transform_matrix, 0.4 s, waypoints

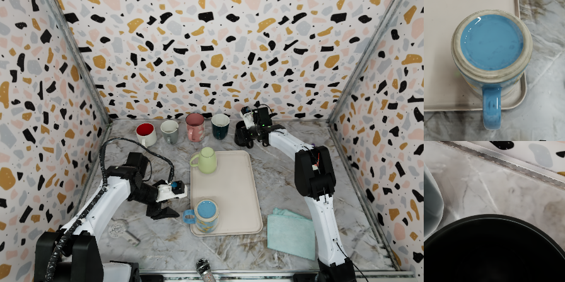R 614 -104 66, 65 29 -70, 41 -91 0, 81. L 214 169 151, 1 -70 -72, -100 -2 1, 62. Camera -120 64 882, 64 -2 -77, -1 -100 1
right matrix: 0.638 0.415 0.648 0.614 0.292 -0.910 0.294 -0.104 0.712 0.002 -0.702 0.066; gripper: 0.081
left matrix: 0.023 -1.000 0.010 0.214 -0.716 -0.024 -0.698 0.169 0.698 0.009 -0.716 0.151; gripper: 0.062

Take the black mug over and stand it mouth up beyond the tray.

right matrix: 0.650 0.409 0.640 0.612 0.290 -0.913 0.289 -0.105 0.703 -0.002 -0.712 0.061; gripper: 0.045
left matrix: 0.032 -0.999 0.007 0.215 -0.712 -0.028 -0.701 0.169 0.701 0.017 -0.713 0.151
